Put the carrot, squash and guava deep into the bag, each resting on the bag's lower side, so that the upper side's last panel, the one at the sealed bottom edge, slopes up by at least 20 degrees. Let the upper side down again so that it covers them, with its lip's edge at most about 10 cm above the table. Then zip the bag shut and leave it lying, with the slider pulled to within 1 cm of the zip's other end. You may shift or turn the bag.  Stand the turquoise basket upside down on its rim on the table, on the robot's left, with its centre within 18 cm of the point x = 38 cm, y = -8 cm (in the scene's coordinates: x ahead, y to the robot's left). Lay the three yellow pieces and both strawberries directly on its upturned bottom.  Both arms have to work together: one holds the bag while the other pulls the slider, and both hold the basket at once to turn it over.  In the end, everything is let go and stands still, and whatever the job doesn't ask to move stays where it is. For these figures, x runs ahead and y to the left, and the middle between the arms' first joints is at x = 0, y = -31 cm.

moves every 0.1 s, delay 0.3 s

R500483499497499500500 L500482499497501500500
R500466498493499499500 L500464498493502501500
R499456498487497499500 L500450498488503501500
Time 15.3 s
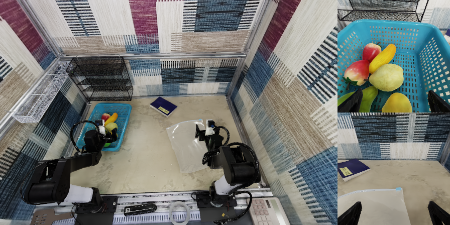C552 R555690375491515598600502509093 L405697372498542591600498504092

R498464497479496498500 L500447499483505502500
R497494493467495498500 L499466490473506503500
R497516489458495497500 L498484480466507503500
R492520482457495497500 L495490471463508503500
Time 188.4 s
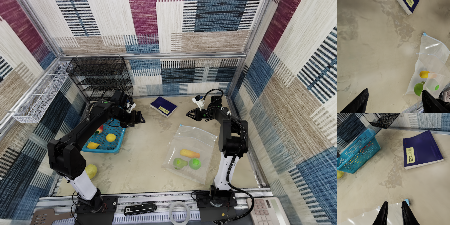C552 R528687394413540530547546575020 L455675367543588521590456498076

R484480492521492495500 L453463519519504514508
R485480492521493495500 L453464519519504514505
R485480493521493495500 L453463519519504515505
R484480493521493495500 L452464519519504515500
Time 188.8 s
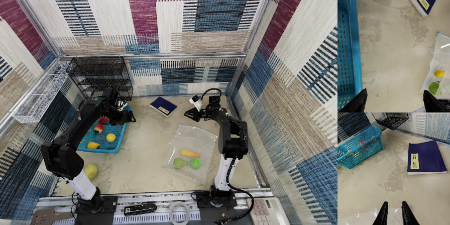C552 R525685393412538530543534584020 L442673367533592522594467496081

R485480493521493495500 L452463519519503516500
R485481493521493495500 L451463519519503516500
R485481492521493495500 L450463520519504517500
R485481493521493495500 L450463520519504517500
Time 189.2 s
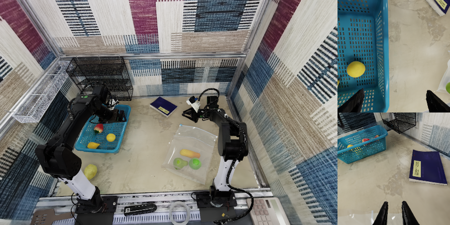C552 R521683391412536529538518591020 L428671367522594524598479493087

R483480492523492494500 L465466520518503513500
R482479491525492494500 L479468519517503509500
R481479490527491493500 L490469519517503506500
R481479490528491493500 L494469519517502505500
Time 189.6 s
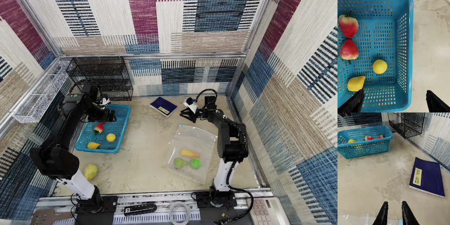C552 R517680390410534528530500595020 L413668367509596527599493490087

R472484493528492493506 L495469519517501504500
R463490494528494493506 L495470520516501504500
R465493496523496495500 L496473520515500503500
R463492499524498495500 L497480518512500502500
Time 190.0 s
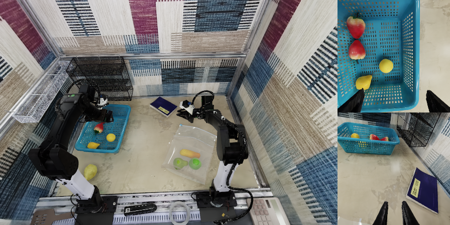C552 R512677387409532526520480596022 L411668367508596528599496488087

R463490503525499496500 L499491512507500501500
R469491504522500496500 L500498508504500500500
R465494503523499496505 L500500505
R463498504523499496505 L500501503
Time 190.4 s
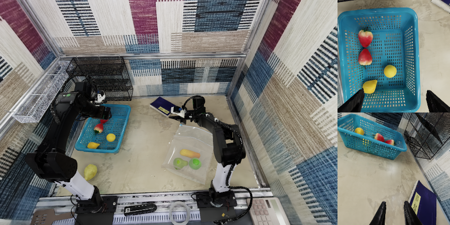C552 R500678384408531524511461591026 L410661370505592538599500487087

R469502504520500496500 L500502500
R465506504519500496500 L501503499
R463505505521500496500 L500503498
R468502505519500497500 L500503498
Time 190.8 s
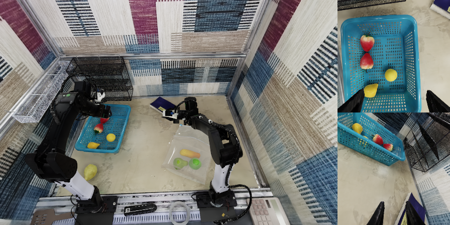C552 R487677383407528525504441580030 L410660372505591542599501487087

R464499505521499497500 L500503498
R462494508524499498500 L500503498
R467490510523500499500 L500503498
R463491507523500499506 L500502499
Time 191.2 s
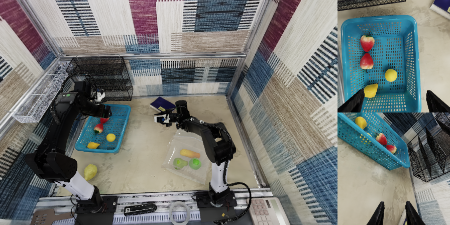C552 R476682381407529524497430572030 L410660372505591542599501487087

R461492507524500498506
R465491508522500499500
R463494505523499499500
R462497503524499499500
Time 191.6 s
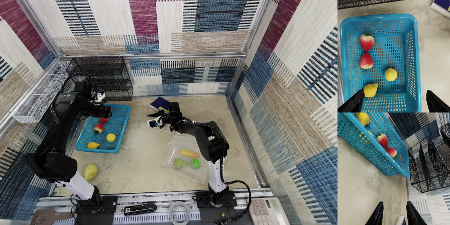C552 R465683381407527525492419557036 L410661372505591541599500487087

R467496503522500499500
R467500499522500499505
R470500498522500500505
R472500500522500500500
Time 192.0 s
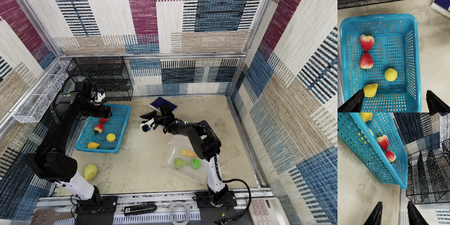C552 R455686380406525524487411544036 L410661372505591541599500487087

R479496502517501501500
R483494502516502502500
R485492502515502503500
R485493501514502503500
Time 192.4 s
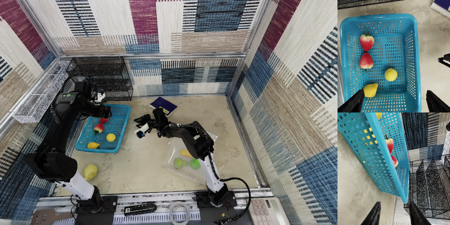C552 R446692377406525522481406527040 L410661372505591541599500487087

R485494500512501502500
R487493500511502502500
R488490502511502503500
R488490502510502503500
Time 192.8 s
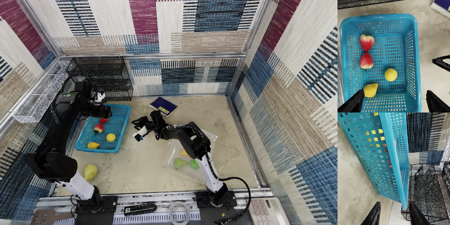C552 R443694376406524523480404519040 L410661372505591541599500487087

R488492501510502503500
R489492501509502503500
R491490502508502504500
R493488503507503504500
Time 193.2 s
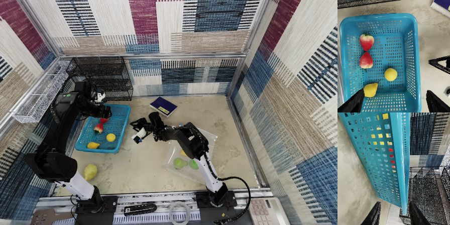C552 R441696375406524523479403513040 L410661372505591541599500487087

R494486504506503504500
R495486504505503504500
R494486503505503504500
R494486503504503504500
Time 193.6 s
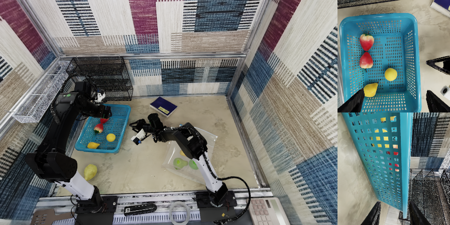C552 R440697374405523523478403510040 L410661372505591541599500487087

R495488503504503503500
R497491503502502503500
R500495503
R501497502
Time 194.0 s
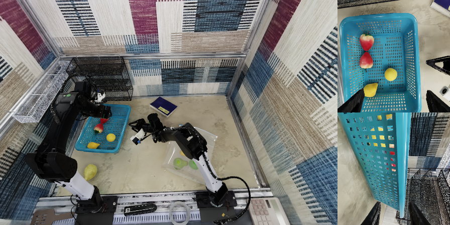C552 R439695375405521525480402508040 L410661372505591541599500487087

hold
hold
hold
R491501498
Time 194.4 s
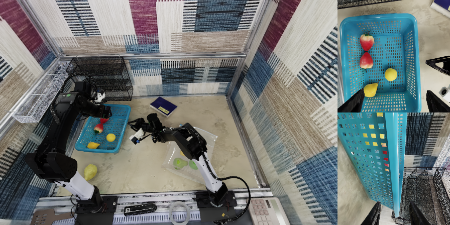C552 R438693375405519526482402506040 L410661372505591541599500487087

R484502497
R479503495
R484506494
R487510496498501498500
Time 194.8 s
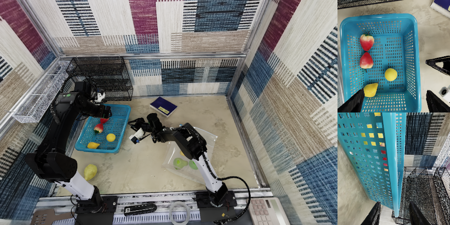C552 R436692376405517527484402505040 L410661372505591541599500487087

R490510499
R490511500
R490511499
R490510498498500498500
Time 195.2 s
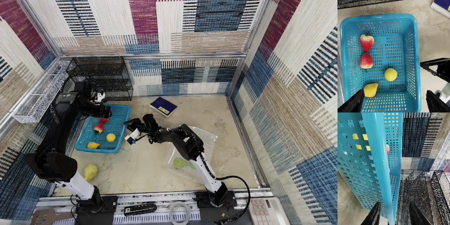C552 R431692375405516527485401504040 L410661372505591541599500487087

R490510498
R490511498
R493510497
R496510497498500498500
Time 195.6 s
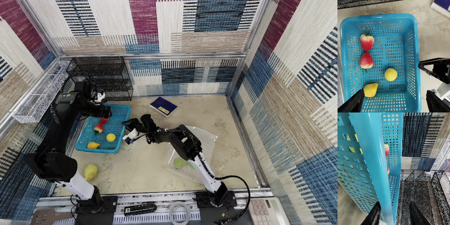C552 R428692375405515528485401504040 L410661372505591541599500487087

R498509497498500498500
R498508497498500498494
R498508497498500498494
R498507497498499498488
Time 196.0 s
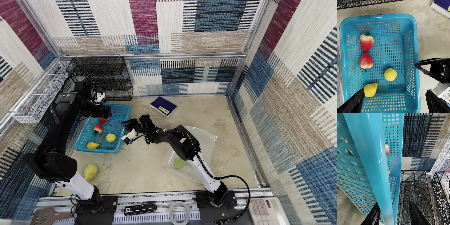C552 R427693375405515528485401504040 L410661372505591541599500487087

R498506497499499498488
R498504497499499499488
R499502498500499499488
R499500498500499500488
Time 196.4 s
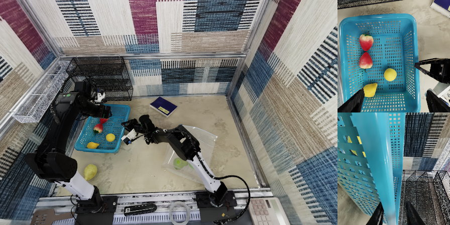C552 R427694375406517528484401506025 L410661372505591541599500487087

R499499499500500500491
R500499500500500500493
R500500500500500500495
R501501500499500500495
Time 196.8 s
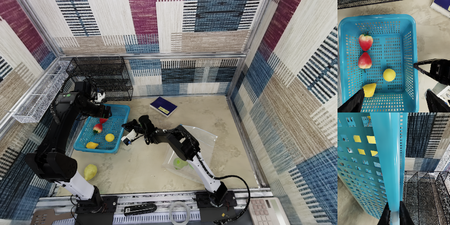C552 R426695374406518528483402506012 L410661372505591541599500487087

R501501499499500500504
R501502500
R501502500
R501502500
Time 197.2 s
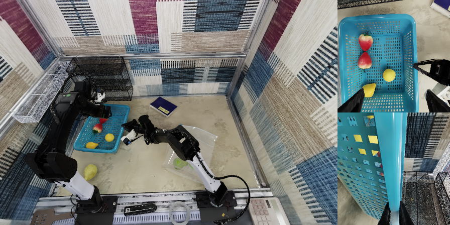C552 R426694374405517528484401505012 L410661372505591541599500487087

R501502500
R501502500
R501502500
R501502499
hold
hold
R501502499
R501502499
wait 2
R506501501499498500500 L504500498
R512501502499496500500 L507500496
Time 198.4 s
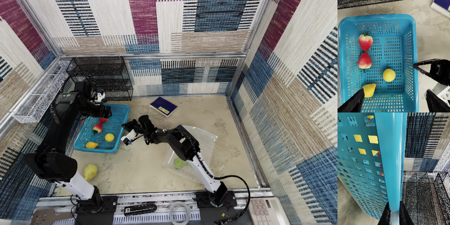C552 R426694374405517528484401505012 L410661372505591541599500487087

R516501503499493500500 L510500494
R518500502499491500500 L512500492
R520500503499491500500 L513500490
R521499504499492500500 L512500488
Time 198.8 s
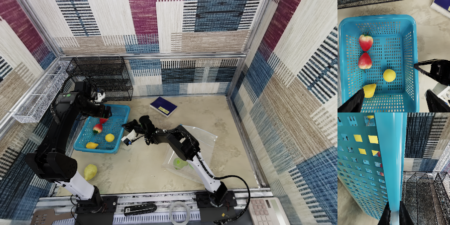C552 R427695374405516526485401505012 L411661372505591541599500487087

R522499505499493500500 L511498488
R523499505499493499500 L511497488
R523498506499493499500 L511497489
R524498506499494499500 L511498490
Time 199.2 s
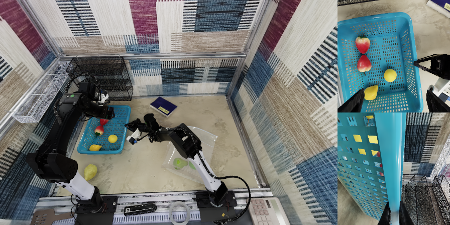C552 R432695375403514517486401503012 L415661370506592539599500486087

R524498506499494499500 L510498490
R524498506499494499500 L510498490
R524497506499493499500 L510498490
R524498506499493499500 L510498490
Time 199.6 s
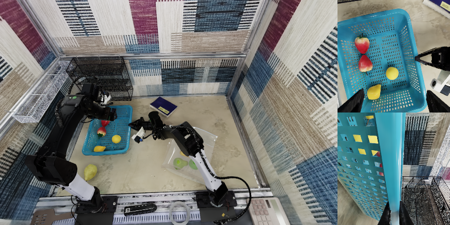C552 R437695376401513510488401502012 L419661368506592539599500486087

R523497506499493499500 L510498491
R523497505499493499500 L510498491
R522497505499493499500 L510498491
R522497505499493499500 L510498490
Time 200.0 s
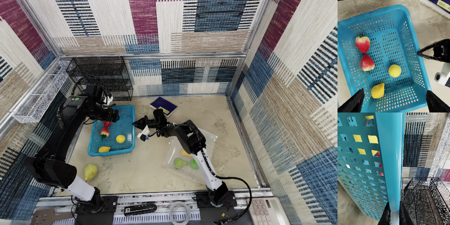C552 R443695378401511503489401502012 L422661366506592539599500486087

R521497505499493499500 L510498490
R521497506499492499500 L510498490
R521497506499492499500 L510499490
R521497507500492500500 L509499490
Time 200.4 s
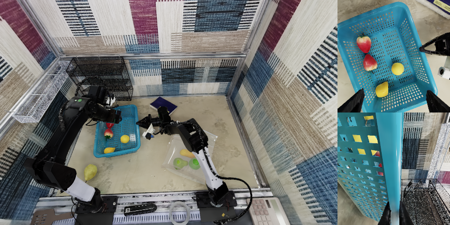C552 R449695379401511496489401501012 L426661364506592539599500486087

R521499505500492500500 L509499490
R520499504500491500500 L509499491
R514500502500493500500 L505499492
R513501501500493500500 L504499492
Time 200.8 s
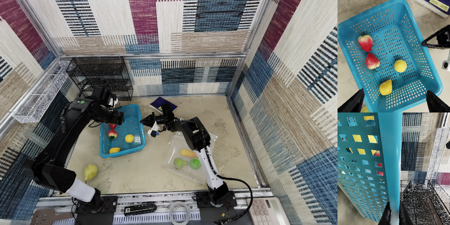C552 R456694381401510490490401501011 L430661362506592539599500486087

R512501500500493500500 L503499492
R512501501500492500500 L505499492
R510501501500494500500 L503499493
R510501500499494500500 L502500493
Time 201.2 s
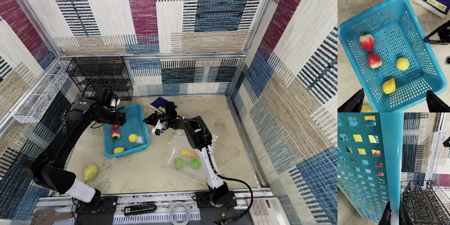C552 R459694382401510486490400501011 L432661361506592540599500486087

R510501499499494500500 L502500493
R511500500499494501500 L503500492
R512501500499494501500 L504499492
R510501500499495501524 L501500493
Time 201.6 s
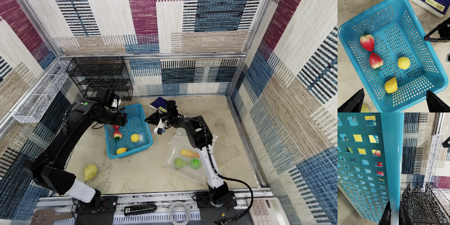C552 R462694383402509482490400499011 L434661360506592540599500487087

R507500500499495500524 L499500494
R504499499500496500516 L498500494
R503498500502497501500 L498500495
R503500500502498501500 L498500495
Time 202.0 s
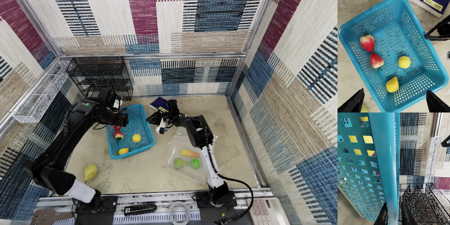C552 R464694383403509479491400501026 L436661359506591540599500486087

R503499500502498501500 L498499496
R502500501 L499499498
R502500502
hold
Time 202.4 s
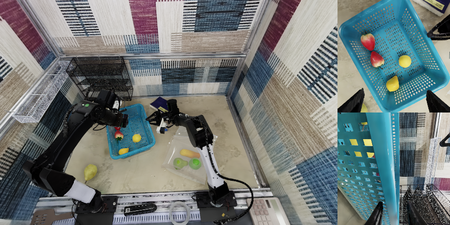C552 R465694383403509477491400502034 L435661358505591540599500487087

hold
hold
hold
hold
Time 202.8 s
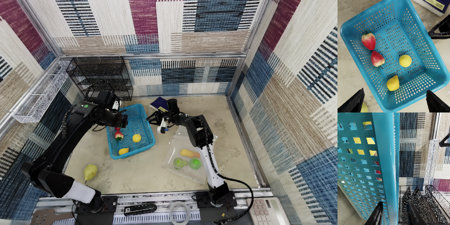C552 R465694383403509476491400500034 L435660358505591541599500487087

L502506501500507500500
L504512502500514500500
L505516502501521499500
L507515503502525498500
L507512505503527498500
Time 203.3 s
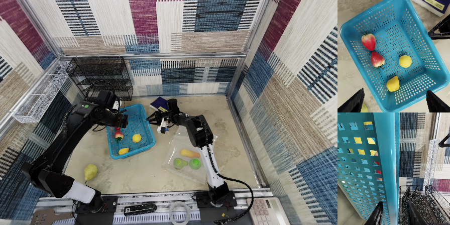C552 R465694383403509476491400500034 L436662358506591540599501484087

L509510506504528497500
L510511505504529497500
L510513504503529497500
L510512504503529497500
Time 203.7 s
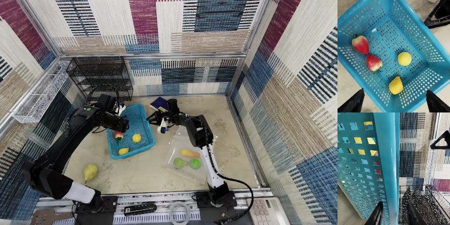C552 R465694383403509476491400500034 L436669358514592537593501463087

L511513504503529496500
L510516504503529496500
L510520504502530497500
L510522504501529497496
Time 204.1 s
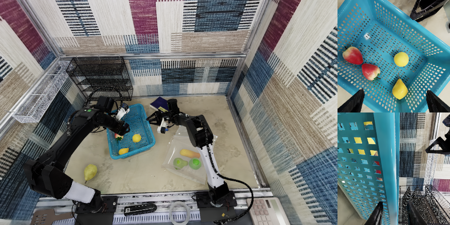C552 R465694383403509476491400500034 L438672358522591535583501445087

L511524504501529497500
L511526503500522497492
L510526503500515497492
L509524503499509496492
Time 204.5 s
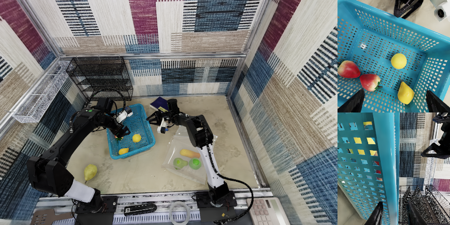C552 R465694383403509476491400501034 L439677359531590531567502426085

L508520504500506496493
L508517504500504496495
L507515503499504497500
L507514503499503497500
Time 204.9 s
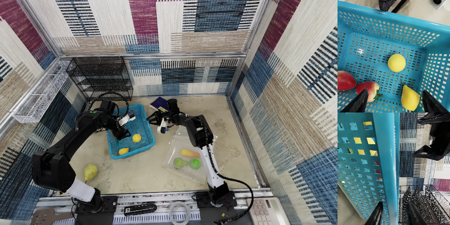C552 R465694383403509476491400501034 L440684359535590527558502418075

L506514503498503497500
L506515501498503497500
L506514501498503497500
L506511500498503497500
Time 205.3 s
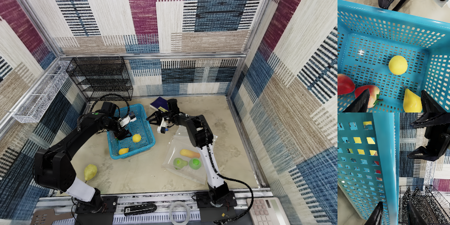C552 R465694383403509476491400501034 L441687360535589528557503418072

L506508500498503497500
L506507500497503497500
L505507498497503497500
L504506498497503498500
